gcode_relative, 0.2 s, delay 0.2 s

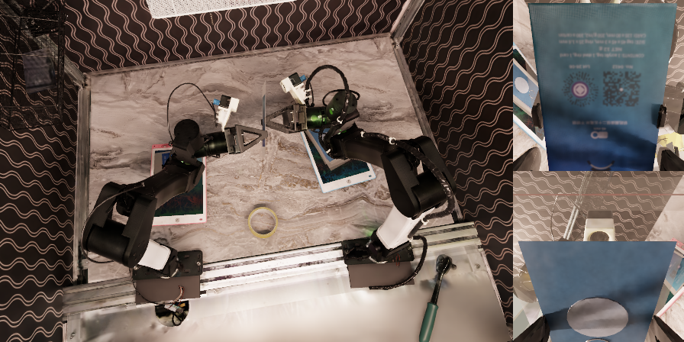R 329 -7 228, -3 100 5, 39 6 -92, 76. L 297 15 215, 12 -99 -1, -38 -6 92, 92. Camera -25 36 918, 31 -1 -95, -7 -100 -2

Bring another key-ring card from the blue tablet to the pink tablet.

T1 G91 G1 X0.0 Y0.0 Z0.0 A0.0 B-0.1 C-0.1 S72.2
T2 G91 G1 X0.0 Y0.0 Z0.0 A0.0 B0.0 C0.0 S61.8
